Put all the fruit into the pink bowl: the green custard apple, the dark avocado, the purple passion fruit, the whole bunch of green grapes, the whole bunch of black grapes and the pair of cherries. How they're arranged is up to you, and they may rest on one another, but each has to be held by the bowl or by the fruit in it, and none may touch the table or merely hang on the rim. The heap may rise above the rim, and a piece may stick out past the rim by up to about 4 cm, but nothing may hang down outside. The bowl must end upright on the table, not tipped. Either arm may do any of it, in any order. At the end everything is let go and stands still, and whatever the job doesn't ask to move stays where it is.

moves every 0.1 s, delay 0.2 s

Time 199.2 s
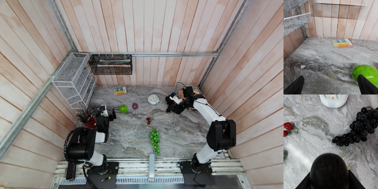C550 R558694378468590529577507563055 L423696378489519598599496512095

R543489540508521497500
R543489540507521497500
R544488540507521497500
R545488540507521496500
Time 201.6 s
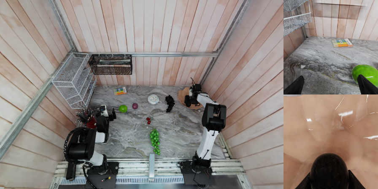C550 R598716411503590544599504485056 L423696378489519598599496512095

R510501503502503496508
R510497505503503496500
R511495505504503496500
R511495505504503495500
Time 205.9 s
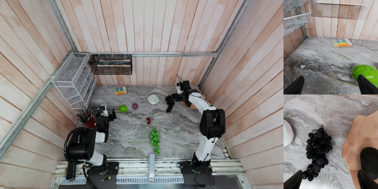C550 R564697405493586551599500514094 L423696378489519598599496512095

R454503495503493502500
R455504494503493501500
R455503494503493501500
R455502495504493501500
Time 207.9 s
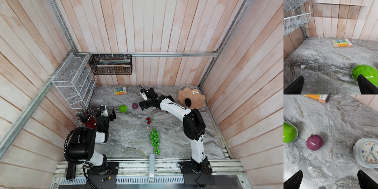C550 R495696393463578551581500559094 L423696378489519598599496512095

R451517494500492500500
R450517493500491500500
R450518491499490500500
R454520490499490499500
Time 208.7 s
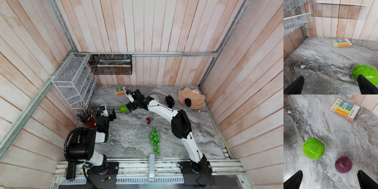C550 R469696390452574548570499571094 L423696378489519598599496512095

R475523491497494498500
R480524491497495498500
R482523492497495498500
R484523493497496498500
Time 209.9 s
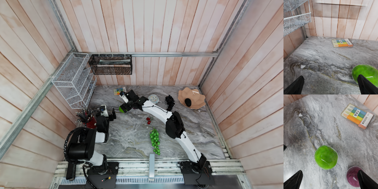C550 R458696388448573544565500576094 L423696378489519598599496512095

R491522495497498498500
R493521494497498498500
R495514495
R498504498
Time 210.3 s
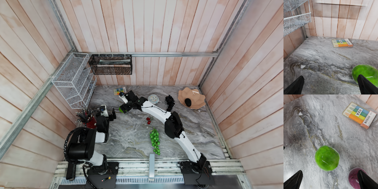C550 R456700388449575542564500577094 L423696378489519598599496512095

R499498501
R500496502
R500496502
R501499502
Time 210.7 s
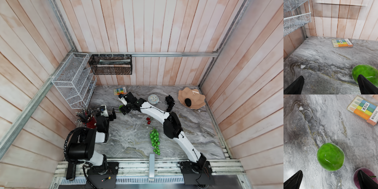C550 R455702387449575541563501578094 L423696378489519598599496512095

R501499501
R501499501
R501499501
R501499501
hold
R496504503505496497500
R492508505510492493500
R491514508514489490500
R490520508517487489500
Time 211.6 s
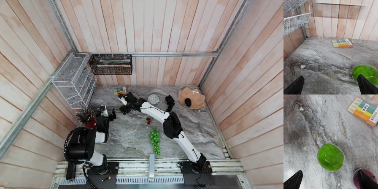C550 R455702387448575541562499579094 L423696378489519598599496512095

R491525506515488489500
R491526507513490491500
R492530507509494494500
R493531508506497495500
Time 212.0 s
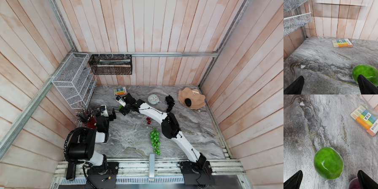C550 R452706389449573545550483585094 L423696378489519598599496512095

R494527507504499497500
R494522506503499498500
R495511505
R494505505
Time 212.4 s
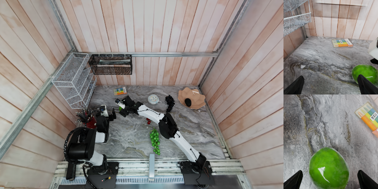C550 R451715390451574545547479586094 L423696378489519598599496512095

R494503506503500501500
R494505506
R495510505
R497511503
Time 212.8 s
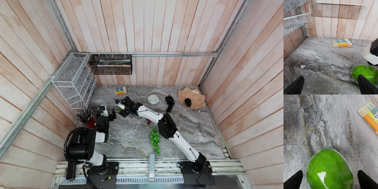C550 R450717391450573546546478586094 L423696378489519598599496512095

R497509503
R497506503
R497503503502500500495
R497504503502500500495
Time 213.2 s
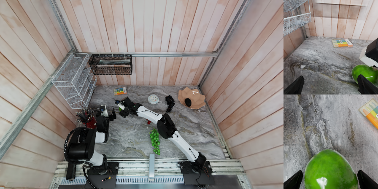C550 R449719392450574546546478586094 L423696378489519598599496512095

R498503503501500500492
R498504502501500500492
R498504502501501499492
R499504502501501499492
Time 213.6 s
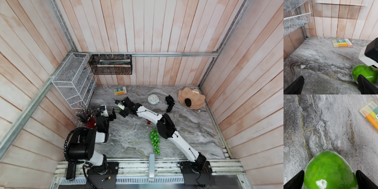C550 R449719392450573546546478586085 L423696378489519598599496512095

R499504501501500499492
R501504499500500499492
R501503499500500499492
R501503499500500499492
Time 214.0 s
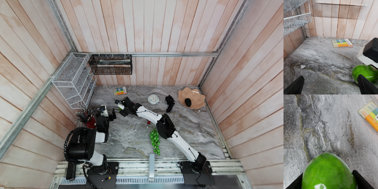C550 R449719393450573547546477586074 L423696378489519598599496512095

R501502499500500499492
R500503499500500499492
R500503499500500499506
R500503499
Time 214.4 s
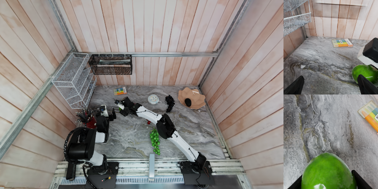C550 R449719393450573547546477585071 L423696378489519598599496512095

R500502499
R500502499
R500502499
R500502499
R500502499
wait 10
R502489499
R502477499501500500500
R505461497500502500500
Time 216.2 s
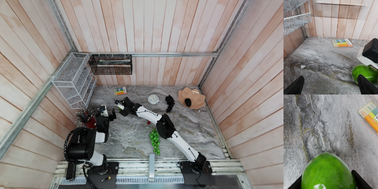C550 R449719393451573548547476585071 L423696378489519598599496512095

R506445497501503502500
R511433500502507503500
R516427502502510505500
R526425505502513506500
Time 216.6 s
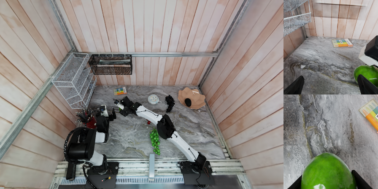C550 R450717391453576545545477586071 L423696378489519598599496512095

R521429507504511508500
R526429510505512509500
R533441512504512508500
R542453515503514507500
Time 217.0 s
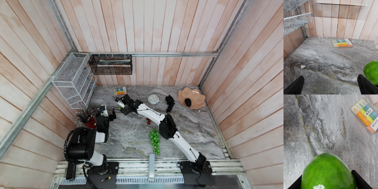C550 R454708389457577547551477583071 L423696378489519598599496512095

R548457521504516508500
R550456526506517510500
R548454526507516511500
R545452525508516512500
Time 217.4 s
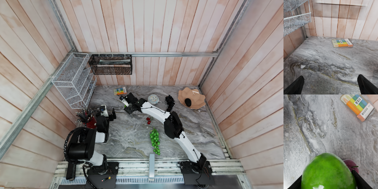C550 R466705389464580548558479579071 L423696378489519598599496512095

R544452524508515512500
R545454523508515511500
R544456521508515510500
R546458521508515510500
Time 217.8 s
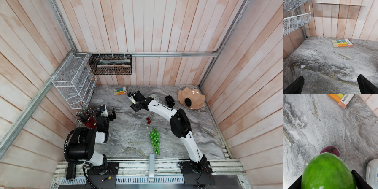C550 R480704394469579552568480571071 L423696378489519598599496512095

R547459520508515509500
R546460519507515509500
R547460520508515509500
R547461519508515509500
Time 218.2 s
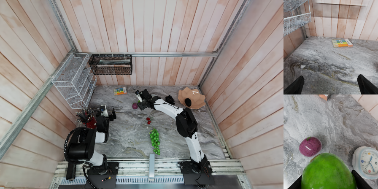C550 R494702398474579555576482562071 L423696378489519598599496512095

R548462518507515508500
R548462518507515508500
R548463517507515507500
R550465515507515507500
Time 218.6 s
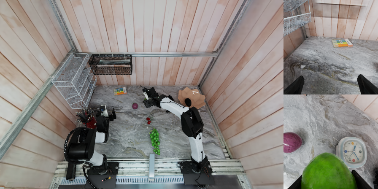C550 R507701402480579558584483552071 L423696378489519598599496512095

R550466515507515507500
R550466515507515506500
R549466515507515506500
R549466514506515506500
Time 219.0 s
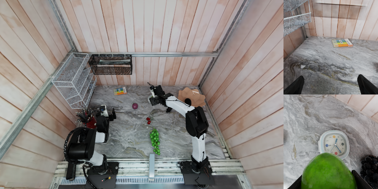C550 R521700406486579559590485541071 L423696378489519598599496512095

R550468512506515505500
R552469510505515505500
R552470509504515505500
R551470508504515505500
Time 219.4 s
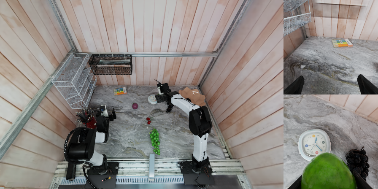C550 R535699410492579561595487530071 L423696378489519598599496512095

R550470508504514505500
R549468509504514505500
R548466510505514505500
R548465512506514505500
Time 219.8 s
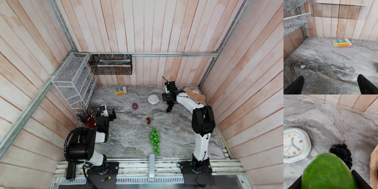C550 R550699413499581559598488517071 L423696378489519598599496512095

R547468512505513505500
R547472511504513505500
R547476511503513505500
R546482511502513504500
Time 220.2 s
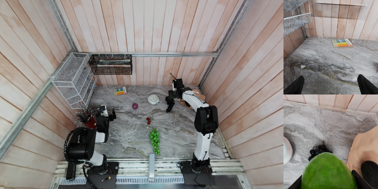C550 R564695416505581558599490505071 L423696378489519598599496512095

R546488510500513504500
R546489509499513504500
R547487508500513505500
R548485508500514505500
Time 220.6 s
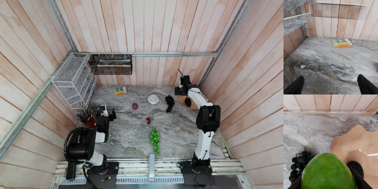C550 R578693420511582557599492493071 L423696378489519598599496512095

R547489507500514505500
R546494508500513504500
R540506507499513504500
R535515507499513504500
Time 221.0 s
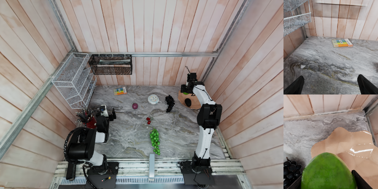C550 R592693424515583553598495480071 L423696378489519598599496512095

R525523507500513505500
R518524507501513504500
R513512507503511503500
R511506508505510502500
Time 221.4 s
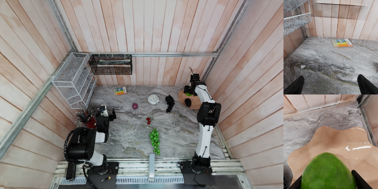C550 R601704426518587545595496469071 L423696378489519598599496512095

R511502509506509501500
R511502509506508501500
R511505507505508500500
R510504506504507500500
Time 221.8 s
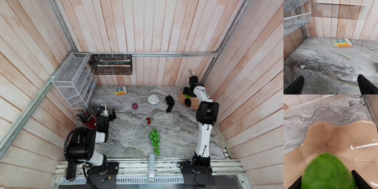C550 R602709427518588544593498465071 L423696378489519598599496512095

R510502504504506500500
R510501503504505499500
R510502503503504499500
R509503503503504499500
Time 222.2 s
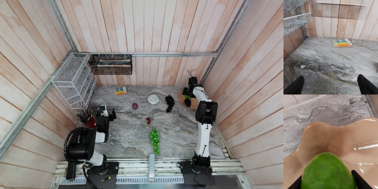C550 R602713429519588545592500462071 L423696378489519598599496512095

R509503502503504499500
R509501501503504499514
R509498501503504499513
R509496501503504499508
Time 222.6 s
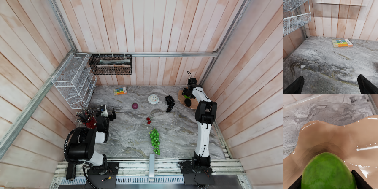C550 R602715429519587545592500461075 L423696378489519598599496512095

R509495501503504499500
R510494501503504499500
R510494501503504499500
R509495501503504499500
